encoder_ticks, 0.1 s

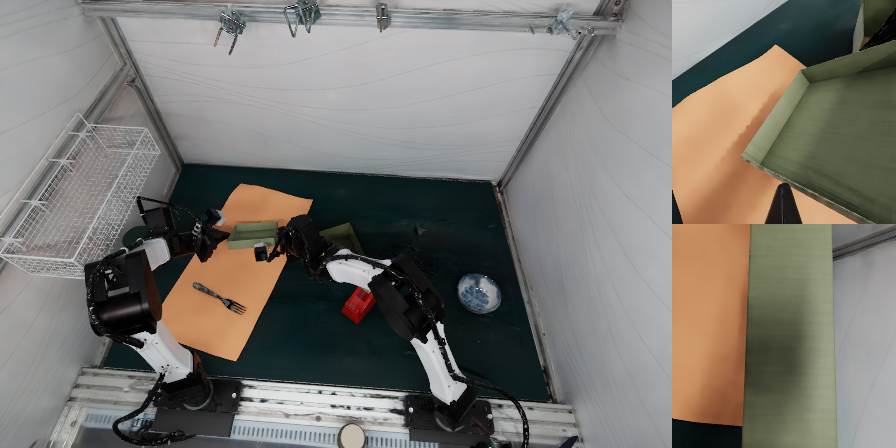R joints 48 126 85 12 1 -71, 413 155 114, 59 64 -49, 56 12 82, 0. L joints 21 101 54 -10 53 60, 399 311 112, 59 -63 -51, -77 -62 -13, 0. Camera -130 -40 977, 57 4 -82, 7 -100 0
2591,3485,3020,2183,2055,1238,0,2288,3194,2663,1935,2655,2732,0

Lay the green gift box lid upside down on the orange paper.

2591,3485,3016,2187,2046,1236,0,2286,3193,2663,1933,2661,2733,0
